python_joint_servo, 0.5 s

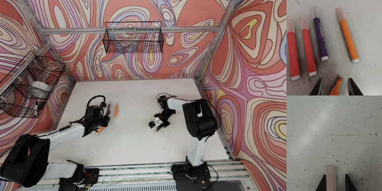R joints 18 111 66 -55 -29 -111, 255 -139 18, -29 42 -86, 82 58 1, 28. L joints -18 81 33 -2 -3 -3, 328 202 49, 62 -16 -77, -24 -97 0, 35. Camera -86 -45 792, 63 -2 -78, -4 -100 -1
right.servo_j([0.311, 1.929, 1.152, -0.964, -0.504, -1.932])
right.gripper.move(0.028)
left.servo_j([-0.317, 1.410, 0.580, -0.040, -0.051, -0.047])
left.gripper.move(0.035)

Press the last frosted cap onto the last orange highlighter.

right.servo_j([0.309, 1.939, 1.156, -0.962, -0.495, -1.933])
right.gripper.move(0.027)
left.servo_j([0.002, 1.115, 0.434, -0.268, 0.379, 0.482])
left.gripper.move(0.036)
